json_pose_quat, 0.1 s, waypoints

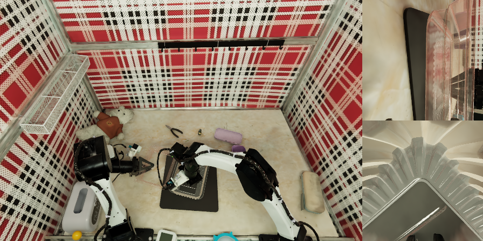R 238 72 21, -7 9 -99, 82 57 -1, 17. L 295 261 49, 21 -90 -39, -9 -41 91, 48. Camera -148 64 899, 66 5 -75, 5 -100 -3
{"right": {"position": [0.238, 0.072, 0.021], "rotation": [0.051, -0.464, -0.884, -0.022], "gripper": 0.017}, "left": {"position": [0.295, 0.261, 0.049], "rotation": [0.541, 0.833, 0.023, 0.114], "gripper": 0.048}}

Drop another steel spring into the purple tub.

{"right": {"position": [0.234, 0.071, 0.017], "rotation": [0.051, -0.463, -0.885, -0.019], "gripper": 0.012}, "left": {"rotation": [0.542, 0.833, 0.022, 0.112]}}
